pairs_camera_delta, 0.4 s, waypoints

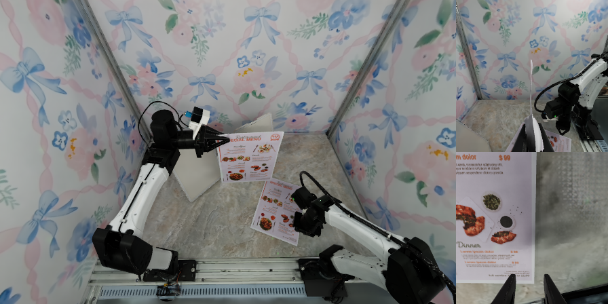R 310 334 803, -1 65 76, 93 28 -23, 28. L -9 -41 592, 100 -2 -1, 1 78 -63, 8. Camera 885, -2 -64 -77

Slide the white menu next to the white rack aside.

R: position x=+4 y=+18 z=+30 rotation rx=+0.0 ry=+1.0 rz=-1.2 grip=-1 | L: position x=-2 y=-1 z=+2 rotation rx=-1.7 ry=+0.2 rz=+1.0 grip=-8
